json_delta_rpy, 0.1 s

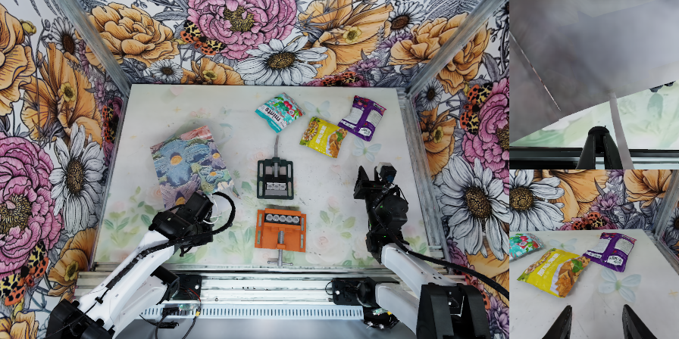R 360 -303 137, 97 -2 -23, -2 -100 0, 43. L 148 208 65, 4 -11 -99, 21 -97 11, 9. Camera 58 51 912, 35 0 -94, 4 -100 1

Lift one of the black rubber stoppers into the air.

{"right": {"position": {"x": -6.9, "y": 12.2, "z": 2.9}, "rotation": {"roll": 1.0, "pitch": -0.1, "yaw": 3.8}, "grip": 0.46}, "left": {"position": {"x": 6.3, "y": -8.3, "z": 7.2}, "rotation": {"roll": -3.9, "pitch": 0.0, "yaw": 0.0}, "grip": 0.06}}
